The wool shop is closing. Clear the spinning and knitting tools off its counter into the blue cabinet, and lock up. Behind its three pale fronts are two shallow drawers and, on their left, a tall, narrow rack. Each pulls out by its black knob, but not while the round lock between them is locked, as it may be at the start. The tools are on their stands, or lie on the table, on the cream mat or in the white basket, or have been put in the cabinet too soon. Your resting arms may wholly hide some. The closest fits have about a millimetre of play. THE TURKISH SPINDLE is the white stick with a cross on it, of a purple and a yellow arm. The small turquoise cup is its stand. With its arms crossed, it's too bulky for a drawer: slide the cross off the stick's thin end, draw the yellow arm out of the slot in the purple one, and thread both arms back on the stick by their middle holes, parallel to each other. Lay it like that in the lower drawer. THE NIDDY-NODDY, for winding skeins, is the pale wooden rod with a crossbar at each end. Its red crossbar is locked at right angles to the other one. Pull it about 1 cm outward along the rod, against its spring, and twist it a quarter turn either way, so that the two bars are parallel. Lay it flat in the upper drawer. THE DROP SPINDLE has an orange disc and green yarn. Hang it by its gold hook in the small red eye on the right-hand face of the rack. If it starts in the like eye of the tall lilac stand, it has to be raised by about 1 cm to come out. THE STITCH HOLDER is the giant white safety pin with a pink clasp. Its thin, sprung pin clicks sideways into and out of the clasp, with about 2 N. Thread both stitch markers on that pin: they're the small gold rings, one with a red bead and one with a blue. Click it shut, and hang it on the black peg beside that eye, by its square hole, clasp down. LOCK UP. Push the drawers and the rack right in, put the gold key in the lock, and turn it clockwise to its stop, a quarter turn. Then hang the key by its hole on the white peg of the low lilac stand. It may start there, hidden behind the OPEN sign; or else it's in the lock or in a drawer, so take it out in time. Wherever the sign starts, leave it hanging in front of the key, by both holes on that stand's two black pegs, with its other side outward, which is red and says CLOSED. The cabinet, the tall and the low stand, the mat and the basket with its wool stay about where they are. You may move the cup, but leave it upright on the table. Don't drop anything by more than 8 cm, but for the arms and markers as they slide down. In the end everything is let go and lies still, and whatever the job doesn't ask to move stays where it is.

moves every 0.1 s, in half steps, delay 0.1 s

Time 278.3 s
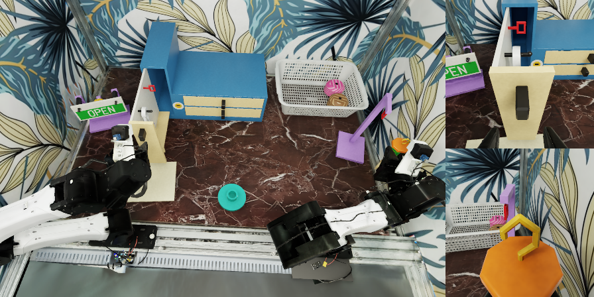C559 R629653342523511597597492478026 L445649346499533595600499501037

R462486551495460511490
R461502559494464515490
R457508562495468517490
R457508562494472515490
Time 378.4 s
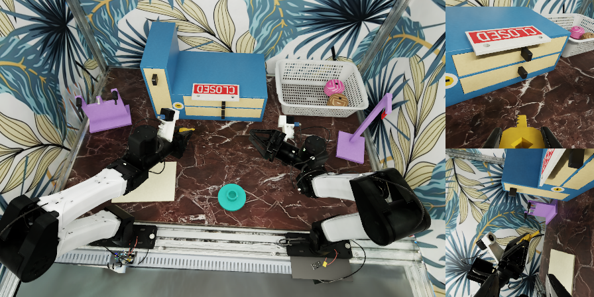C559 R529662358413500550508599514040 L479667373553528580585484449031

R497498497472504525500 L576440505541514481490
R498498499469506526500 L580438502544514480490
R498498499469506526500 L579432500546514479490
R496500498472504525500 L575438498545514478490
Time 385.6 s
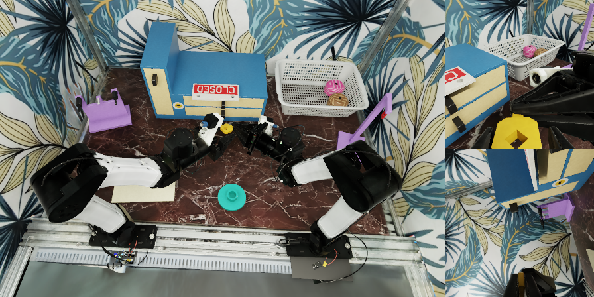C559 R516662369416497554484597480004 L512662370573515567568499427045

R499490497 L489518495468502534500
R501492498 L488512497468500532500
R501492498 L489502500473500525500
R501496498 L488492501478498521500
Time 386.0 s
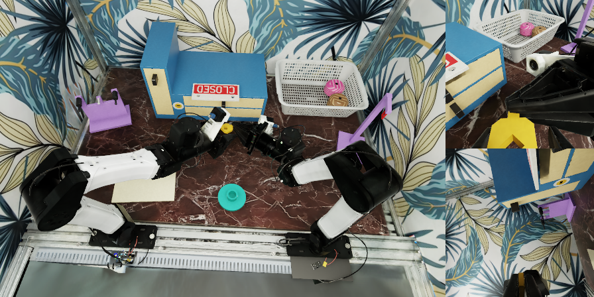C559 R516661369416497554484597481004 L513662371570534563567499426045

L488490501482498516500
L490486502487498510500
L488490501491498505500
L489492504495498502500
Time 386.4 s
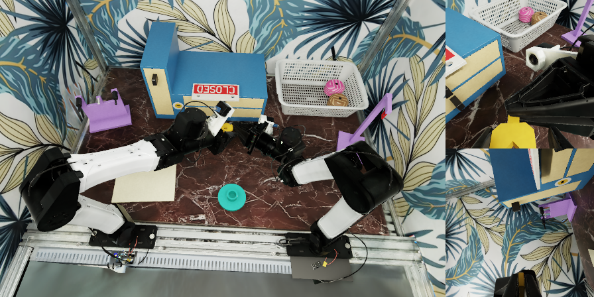C559 R516661369416496554484597481004 L513661370568543560566499425045

L489492504
L491486505
L493482506
L494480508
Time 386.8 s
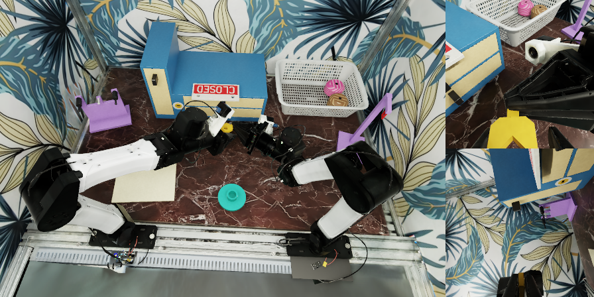C559 R516660368416496554484597482004 L512663370567546558566499425045

L495480507
L496482505
L497488501
L500494500
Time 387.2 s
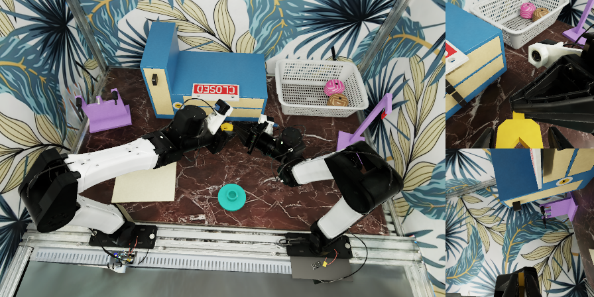C559 R516660368416496554484597482004 L511661371567544560567498426045

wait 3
L500500500
L499498502
hold
L499496502
hold
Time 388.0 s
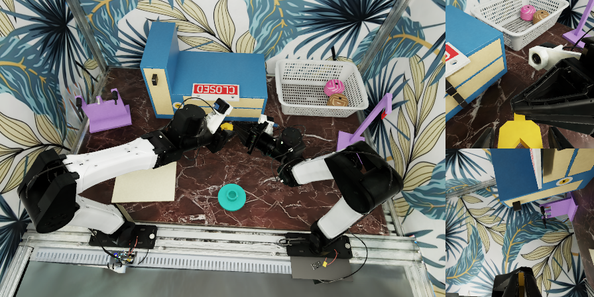C559 R516660368416496554484597482004 L511660371567544560567498426045

hold
L499500502500500500460
L499500502500500500460
L500500500500500500469
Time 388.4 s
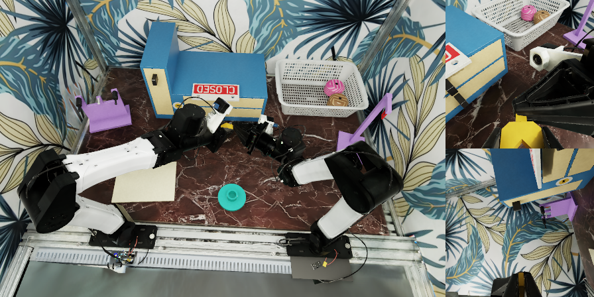C559 R516660368416496554484597482003 L511660371567544560567498426031

L500500500500500500469
L500500500500500500469
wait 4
R500502500500502500523
R500502500500500500523
R499500502500500500518
hold
